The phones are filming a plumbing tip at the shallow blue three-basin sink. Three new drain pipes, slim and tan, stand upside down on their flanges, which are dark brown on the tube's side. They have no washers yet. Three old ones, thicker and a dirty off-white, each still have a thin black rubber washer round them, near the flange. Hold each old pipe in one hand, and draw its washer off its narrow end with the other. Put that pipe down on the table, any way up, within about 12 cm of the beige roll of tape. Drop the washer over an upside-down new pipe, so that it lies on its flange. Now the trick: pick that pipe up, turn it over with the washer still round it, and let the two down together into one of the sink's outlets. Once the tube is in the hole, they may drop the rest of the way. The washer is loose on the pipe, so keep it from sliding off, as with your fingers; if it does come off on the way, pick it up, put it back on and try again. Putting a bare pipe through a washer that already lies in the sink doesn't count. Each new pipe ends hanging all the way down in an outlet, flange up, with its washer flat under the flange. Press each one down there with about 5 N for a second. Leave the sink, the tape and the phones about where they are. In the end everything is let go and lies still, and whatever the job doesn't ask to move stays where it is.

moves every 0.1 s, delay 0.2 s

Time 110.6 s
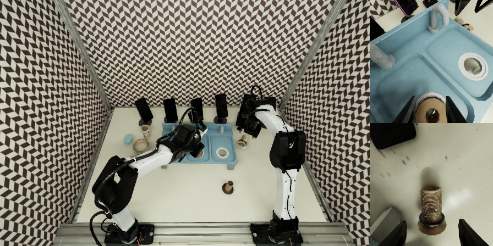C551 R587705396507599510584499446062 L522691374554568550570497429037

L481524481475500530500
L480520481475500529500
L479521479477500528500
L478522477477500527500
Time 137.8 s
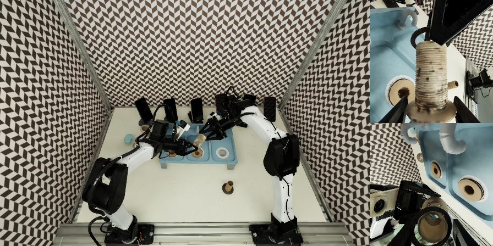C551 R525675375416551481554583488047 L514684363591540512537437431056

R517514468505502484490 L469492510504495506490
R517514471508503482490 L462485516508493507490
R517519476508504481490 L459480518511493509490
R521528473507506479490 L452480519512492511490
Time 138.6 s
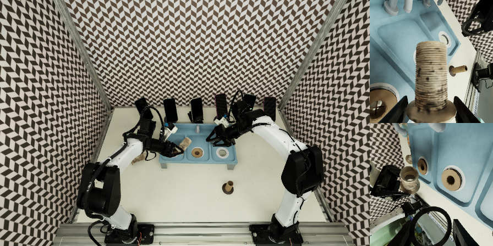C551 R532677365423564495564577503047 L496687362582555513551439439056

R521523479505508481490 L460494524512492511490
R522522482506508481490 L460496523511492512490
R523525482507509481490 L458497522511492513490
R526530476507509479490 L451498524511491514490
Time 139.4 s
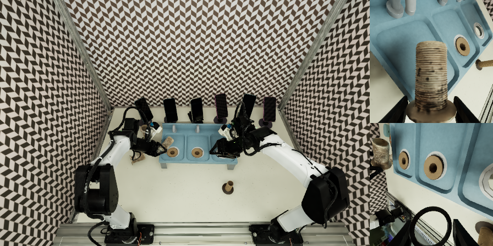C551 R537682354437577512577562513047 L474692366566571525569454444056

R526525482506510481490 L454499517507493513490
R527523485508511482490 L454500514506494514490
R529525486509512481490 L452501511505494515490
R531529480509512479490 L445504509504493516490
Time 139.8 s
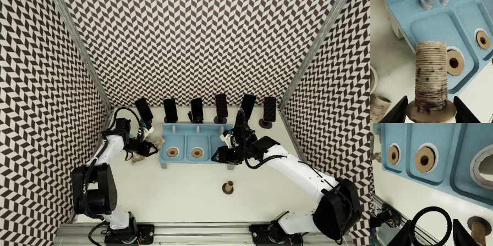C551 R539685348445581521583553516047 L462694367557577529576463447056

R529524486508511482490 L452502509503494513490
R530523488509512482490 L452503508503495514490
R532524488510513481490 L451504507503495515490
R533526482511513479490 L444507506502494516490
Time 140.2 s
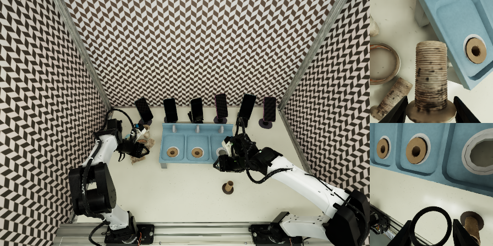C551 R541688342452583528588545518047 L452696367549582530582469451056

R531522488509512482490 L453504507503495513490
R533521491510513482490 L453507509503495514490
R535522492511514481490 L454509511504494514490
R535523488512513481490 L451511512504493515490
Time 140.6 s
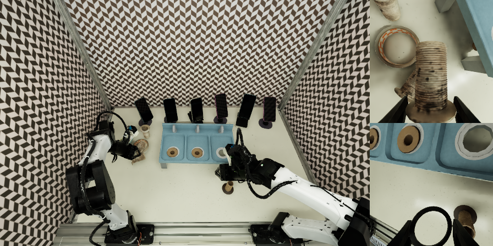C551 R543691336460584536592535520047 L440699365540587529586476454056

R535521490511513482490 L452511513505493514490
R535517496511514484490 L457510512505494513490
R534516499510513484490 L462509511505495512490
R533515499510513485490 L467508509504495511490
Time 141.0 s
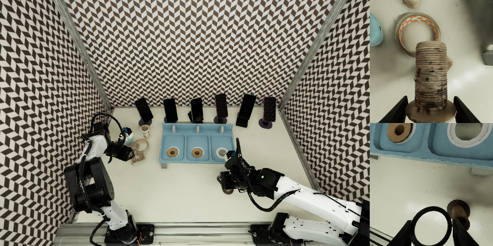C551 R546695330469584544595525520047 L430703366530590531589485458056

R532514499509512486490 L470508508503495509490
R532514500508511487490 L472506507503495508490
R532513501508511487490 L473506507503495508490
R532513501507510487490 L474505507503495508490
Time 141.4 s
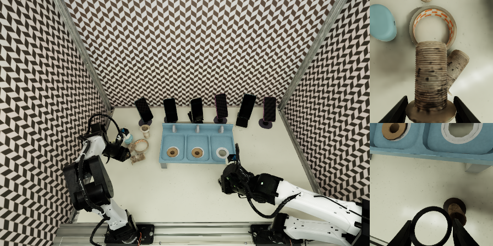C551 R547696328473583549596521518047 L425706367525592531591490459056

R530512501507509487490 L476504506503496507490
R531512501507509487490 L476504506503496507490
R531512500507509487490 L476504505503495506490
R531512501506509487490 L479503506503495506490
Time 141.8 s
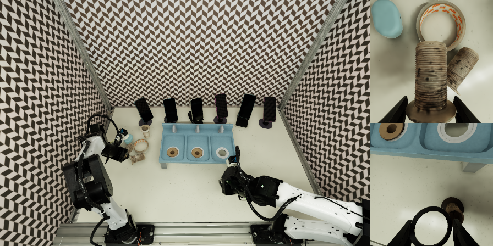C551 R547696328475582551597519517047 L423707367522592531591492459056

R531512502505509488490 L481502505503496505490
R530512503505509488490 L482501506503496505490
R530512503505508488490 L483501505503496505490
R530512503505508488490 L483501505503496505490
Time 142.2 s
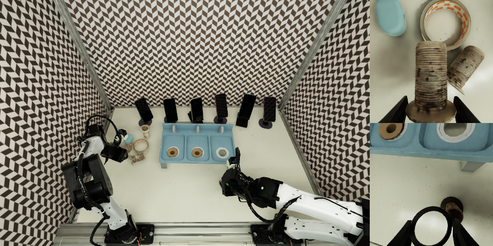C551 R548697327476582552597518517047 L422707367521593532591493460056

R527509503505507489490 L483501505503496505490
R519503505505506492490 L485500505503496504490
R512499506505504494490 L490500504502497503490
R508498506505503496490 L496500502
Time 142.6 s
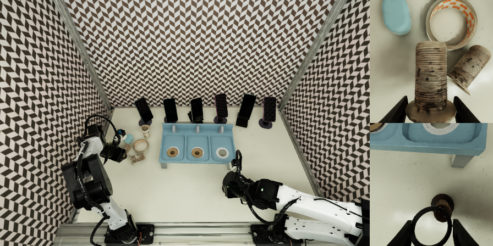C551 R553700326484583553599511513047 L419707367517593534592497462056

R505498505503502497490
R502499503
hold
hold
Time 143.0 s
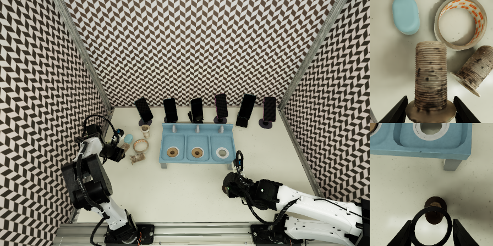C551 R555700328488582557599507511047 L417707368515593535593499463056

hold
hold
hold
hold
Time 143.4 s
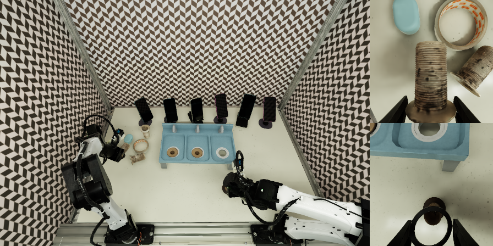C551 R555700328489581557599506510047 L417707368515593535593499463056

hold
R499498500
R499501502499500500490 L500507500
R499503503499501498490 L500514500
R498503503 L500514501
R497503504498501498490 L500515503
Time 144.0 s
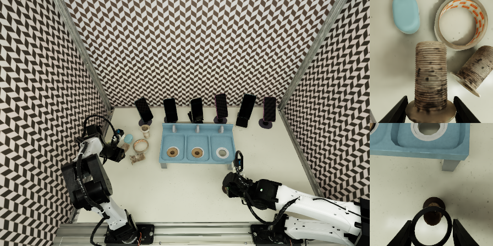C551 R555700328490582557599505510047 L418708368515593535593498463056

R498502504499501499490 L498513505
R498502505499501499490 L498513504
R498503504499501499490 L498512504
R498503504499501499490 L499510504
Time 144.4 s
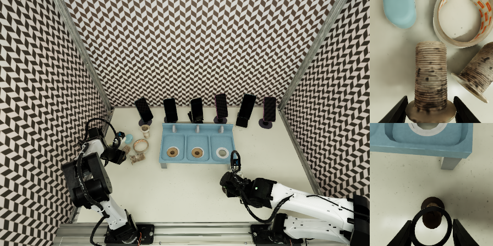C551 R555702328494584555600501510047 L418714367516593534593498463056

R497502504499501499490 L499509504
R497502504499501499490 L499507504
R497503503499501499490 L499506503
R498502503 L499504503
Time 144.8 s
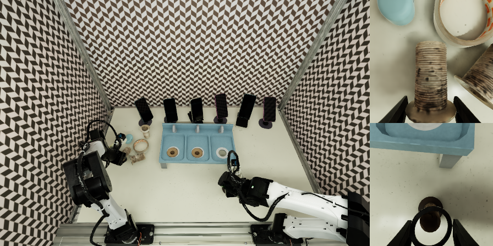C551 R556704329497585553600498509047 L418716367515593534593498463056

R498500503 L499503503
R498498503 L499502502
R497497503 L499502502
R497497503 L499502501
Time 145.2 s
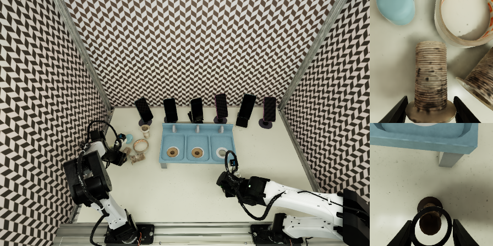C551 R555705329498585552600496509047 L418717367515593535593498463056

R497498502
R498499501
hold
hold
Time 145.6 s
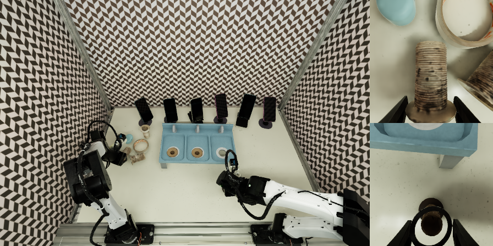C551 R555705329498585553600497508047 L417717368515593535593499463056

hold
R500502500499499499490 L501500500500501499518
R501504500498499498490 L501500500500501499518
R502509499497499496490 L501498500500501499515
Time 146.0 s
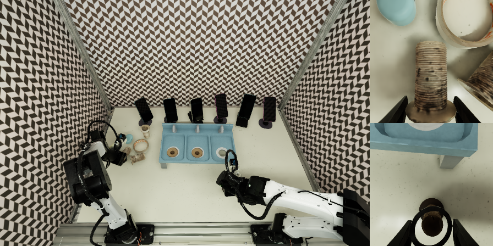C551 R555705329498585553600498508047 L417717368515592535593499463057

R502512497496499495490 L500494500
R501511497496499495490 L499481499
R501509497497499496490 L499471498
R500505497498498498490 L497464499
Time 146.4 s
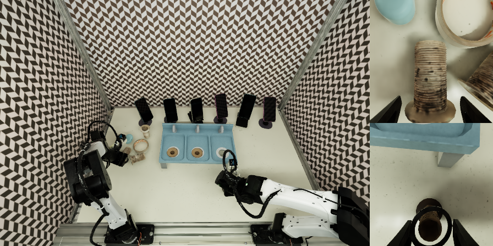C551 R556708329502586550600493507047 L418718367516593533593497463073

R500503497 L497461499
R500502497 L498463498503501501500
R501502497 L500468497
R501502497 L500472497
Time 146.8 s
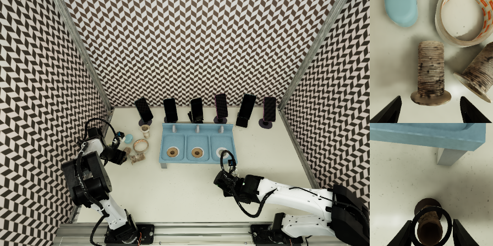C551 R556708330503587550599492507047 L417712367516593533593497464073

R501502497 L499475498
R501502497 L498475499
R501502497 L498475500503501501500
R501502498 L498476501504501501500
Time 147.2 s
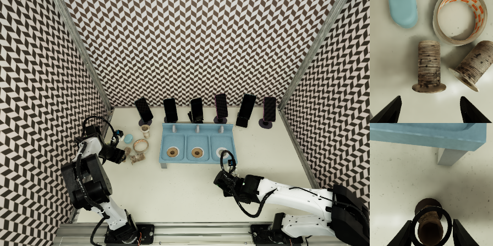C551 R555708329503587550599492508047 L417708366516593532593496463073

R502502498 L499477501504501501500
R502502499 L499478501504501501500
R502502499 L498480501504501501500
R502502499 L498481502504500501500
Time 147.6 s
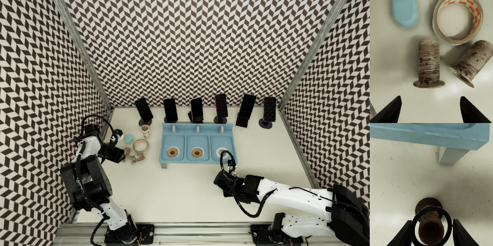C551 R555709329502587549599492509047 L417705365516594531593496463073

R502501499 L498482502504500501500
L498482503504501501500
L498482503504501501500
L498482503505501501500
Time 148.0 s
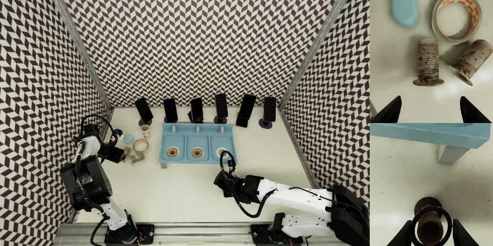C551 R556709329503587549599492509047 L417705365517594531593496463073

L499486503504500501500
L500491501
L501497501
hold
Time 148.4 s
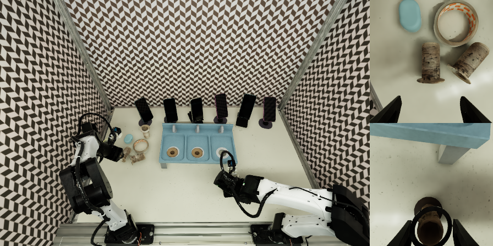C551 R556709329503587549599492509047 L416700366515593535593498463073

hold
hold
hold
R500500500500501499516
R500500500500501499516
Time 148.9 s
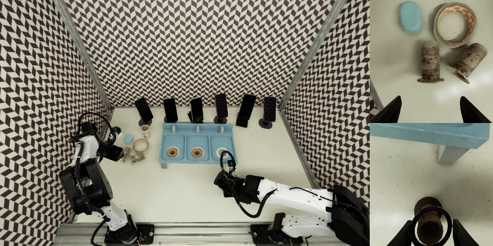C551 R556709329503587549599492509047 L417700366516593535593498463073

R500500500500501500512
hold
hold
hold
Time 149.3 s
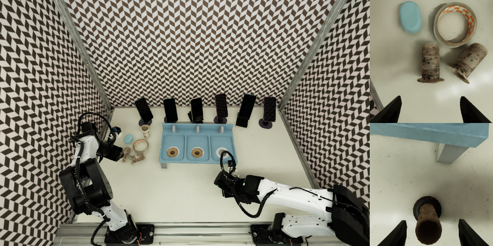C551 R556709329503587549599491509062 L417700366516593535593498463073

hold
hold
hold
hold
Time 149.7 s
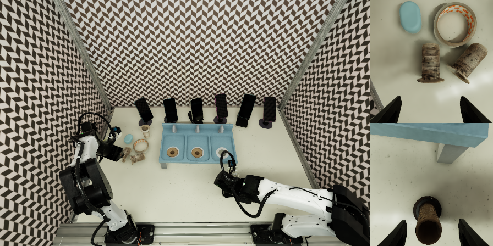C551 R556709329503587549599492508062 L417700366516593535593498463073

R499500501500500500460 L505498501499499498481
R499499501500500500460 L511495501499498496481
R499499501500500500467 L524489501497496492489
R500500500500499499481 L536484501495495488500
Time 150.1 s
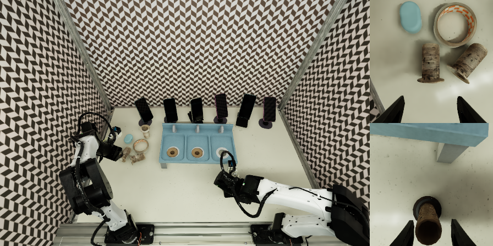C551 R556709329503587549599492508030 L417700366516592535593498464055

R500500500500499500481 L534485500495495489500
R500499500500499500481 L536483498494493488500
R500498500 L538482496492492486500
R500498500 L536482496493492487500
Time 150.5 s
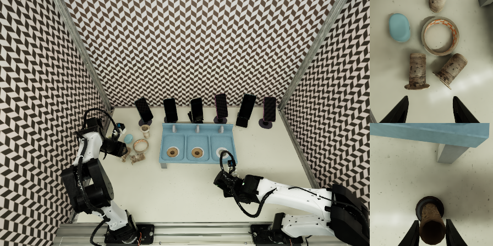C551 R556709329504587549599491508030 L426696368523592532594488467055

R499488502501499501490 L539479497493492486500
R497478504502499502490 L541480495492491486500
R496474505503499503490 L538481495493492487500
R496466509506499506490 L537480496493492487500
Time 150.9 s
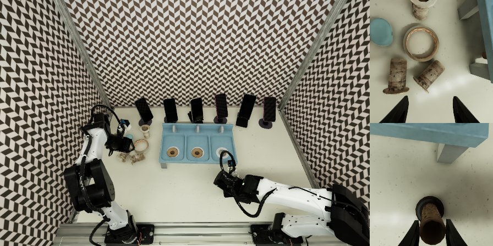C551 R556708329504587549599491508030 L435692369531591529594477473055

R498462511507499506490 L535480496493492487500
R498456514509499507490 L536479496493492487500
R497465512507499506490 L528484496495494490500
R498465513509499507490 L528484495494494489500
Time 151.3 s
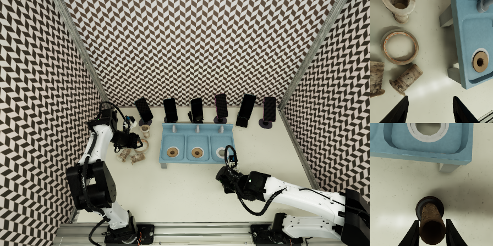C551 R554699331498585553600497509030 L446686369539588527592465480055

R499464515511499507490 L531482496494493489500
R498458518513499509490 L535479498494493488500
R492456523515500513490 L541477498494493486500
R487459528516500516490 L542476497493492485500
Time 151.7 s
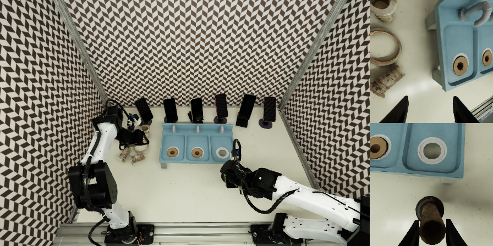C551 R553689335491581558599504510030 L455683369546585525589456487055

R485467526514500515490 L537478497493492486500
R481468528515499518490 L538476498493492486500
R478467529516498520490 L539474499493491485500
R478469527515498520490 L536476500495492487500
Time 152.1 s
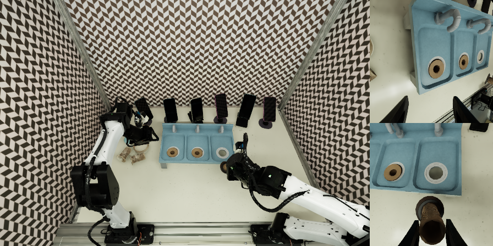C551 R552680342483572568599514509030 L468677369555580522583444497055

R479469527516497520490 L538475501495492486500
R480466527517496520490 L539474502495492486500
R483467524516496518490 L535474503496492487500
R484460524519496519490 L537473503496492486500
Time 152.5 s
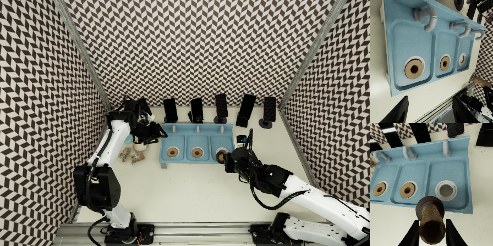C551 R549675348475562575596526511030 L478673369562576521576436505055

R485456523521496519490 L539472504496491485500
R488458521520496518490 L535473504497492486500
R490453520522496518490 L538471504497492485500
R493448519523496518490 L539470505496492485500
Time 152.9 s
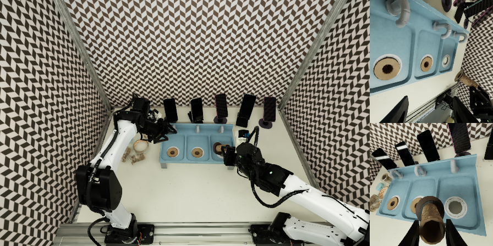C551 R547668356467547582592537516030 L491667370570568521567427516055

R494450516522496516490 L535472504497493486500
R496447514524496516490 L537471504497493485500
R497447513525496516490 L538469506497492485500
R498451511524496515490 L535471506498492486500
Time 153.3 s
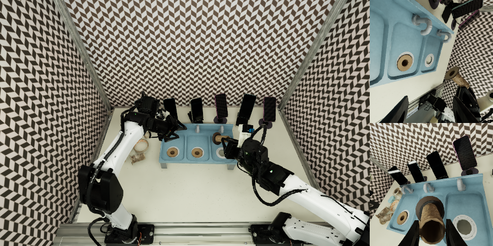C551 R546661361463533587588543521030 L501663370575562522558422523055

R496455512524496516490 L537470505497492485500
R494460514524496516490 L538469507497491485500
R493467514522496515490 L534472507498492486500
R493472512521496514490 L532474508498492487500
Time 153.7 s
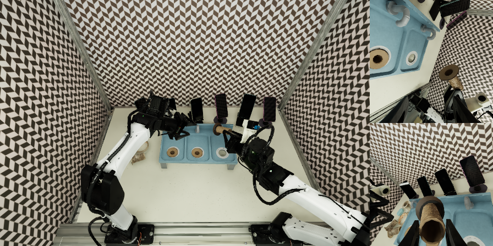C551 R547654366461515591583548528030 L512657371581554524546417531055

R494472508520496514490 L527477511499491489500
R495471505520496514490 L524480512499491490500
R496472503518496513490 L522484512500492492500
R497473501516496512490 L518487512500493493500
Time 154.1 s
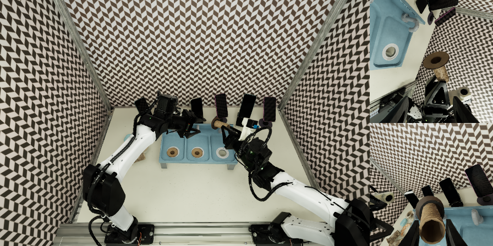C551 R546654372460501591579551534030 L523650370586544525533414538055

R499474499515497511490 L515490513501494494500
R500477497513497510490 L513490512501494495500
R500480496512497509490 L512490511502495496500
R500482496511497509490 L512489510502495496500
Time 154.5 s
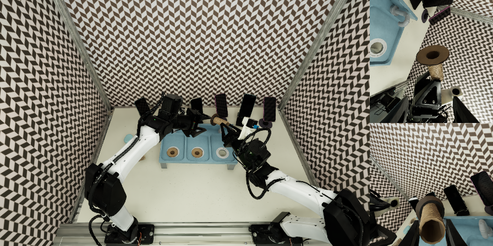C551 R545652374459492591576553539030 L527648371587541527528413541055

R500483496510497508490 L512490510503495496500
R500484496510497508490 L511491510503495496500
R501483496509497507490 L509492510503496497500
R501484495508497506490 L507494510503496497500
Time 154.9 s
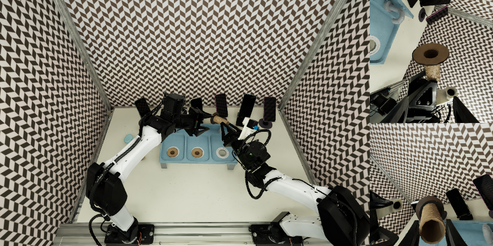C551 R545651374460486590574554541030 L530646371588538529524413543055

R500485495507497506490 L505495510503497498500
R500486494507497505490 L504495509504497498500
R499487494507497505490 L504496508504497499500
R500488495506497504490 L504496508504497499500
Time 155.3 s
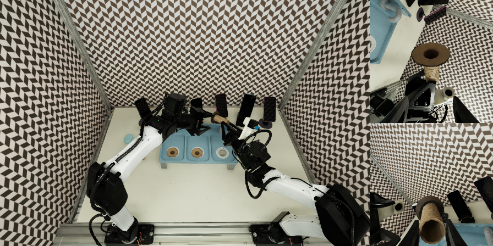C551 R545650374460484590573554542030 L531646371588537529522413544055

R500489497505498503490 L504497507503498499500
R500492498503499502490 L502497505
R500495499 L501497504
L500497501
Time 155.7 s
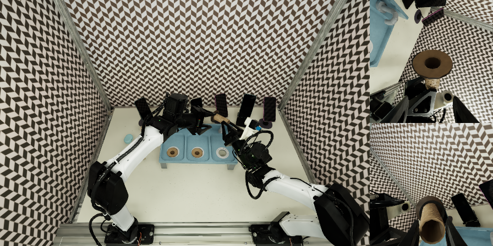C551 R545648373458479588570554546030 L532645373588536531521412543055

L500498500
hold
hold
hold
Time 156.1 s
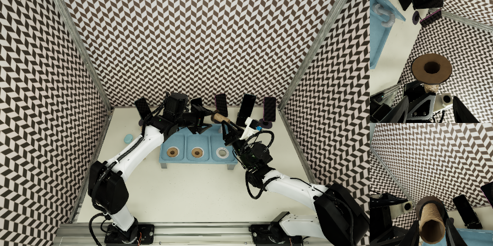C551 R545647373458477588569554547030 L532645374588535533520411542055

L507503502
L513505506500502500500
L513505506
L513506506
L512505504
L513502505
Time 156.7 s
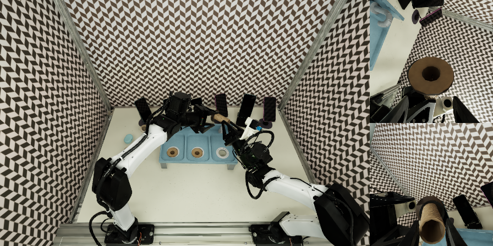C551 R545647373458477588569554547030 L536646375588536531521412542055

L512502505
L509503505501501500500
L508503505
R500498499 L507502504
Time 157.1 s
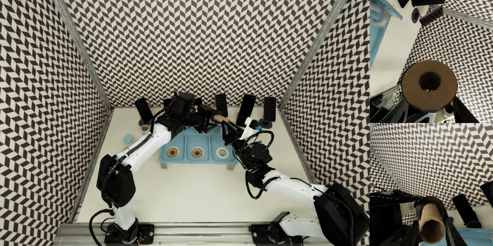C551 R545648373458478588570554547030 L540648376588536530521412542055

R500498499 L508502503
R501498499 L507502502
R501498500 L505502502
R501498500 L503501502
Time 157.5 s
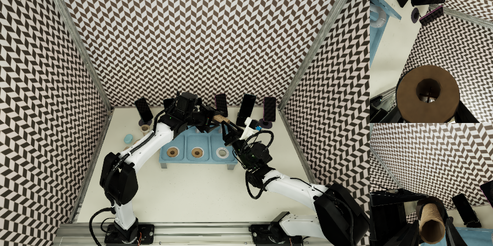C551 R545648373458479588570554547030 L542648377589536530522411541055

R500498499 L501501502
R500498499
R500498499
hold
hold
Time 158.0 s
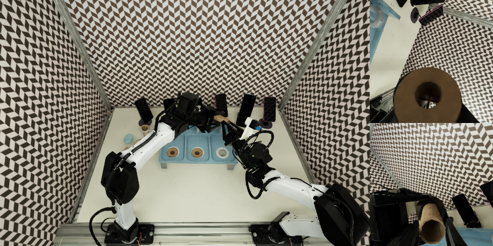C551 R545648373458478588570554547029 L542649378589535530522411541055

hold
hold
L500499500500500500460
L500499500500500500460
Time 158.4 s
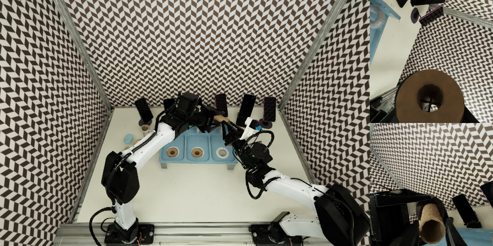C551 R545648373458478588570554547030 L543649378588536530522411541055

L500500500500500500474
L500500500500500500484
L500499500500500500484
L500500500500500500484
